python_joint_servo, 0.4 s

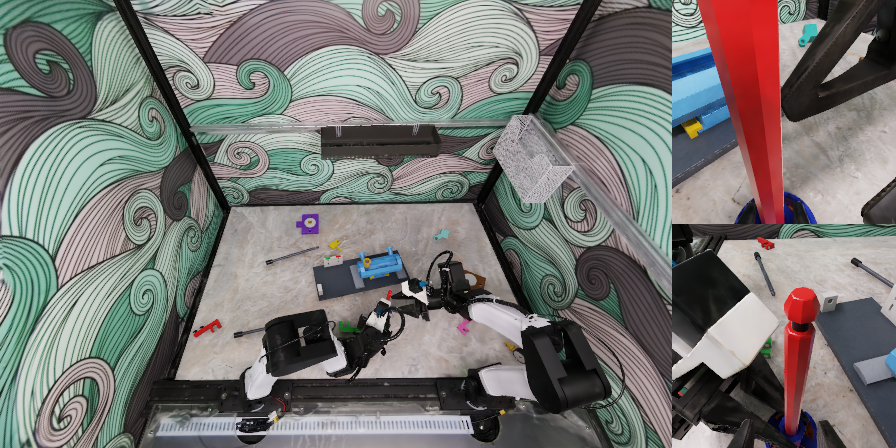R joints 12 79 31 -9 -65 -53, 221 -102 121, 4 93 -35, 100 -5 0, 35. L joints -73 117 36 62 -40 -12, 226 -76 59, 82 -51 -25, -52 -85 0, 21. Camera -114 61 905, 64 1 -77, -1 -100 -2
right.servo_j([0.213, 1.373, 0.539, -0.152, -1.134, -0.919])
right.gripper.move(0.035)
left.servo_j([-1.276, 2.036, 0.630, 1.078, -0.693, -0.213])
left.gripper.move(0.021)

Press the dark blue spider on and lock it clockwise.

right.servo_j([0.218, 1.374, 0.533, -0.113, -1.092, -0.889])
left.servo_j([-1.278, 2.077, 0.634, 1.105, -0.702, -0.220])
left.gripper.move(0.010)
